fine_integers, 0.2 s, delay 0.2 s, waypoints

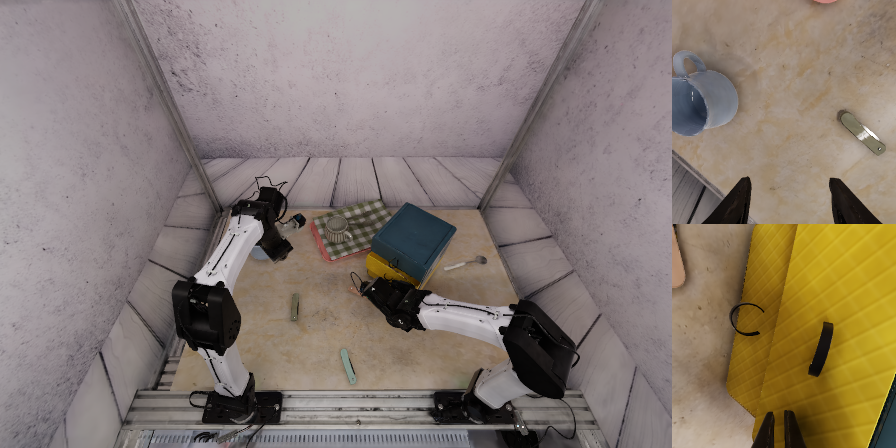R 296 -141 114, 73 -26 -64, 60 -22 77, 9. L 383 237 198, 26 -3 -97, -72 -68 -17, 48. Camera -129 57 903, 66 0 -75, 0 -100 0
29644,-14145,11370,19174,13458,6339,896,38323,23702,19766,-27849,12311,-3849,4828

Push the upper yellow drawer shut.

31271,-15657,11337,18934,13491,6383,796,38333,23682,19731,-27872,12461,-3861,4936
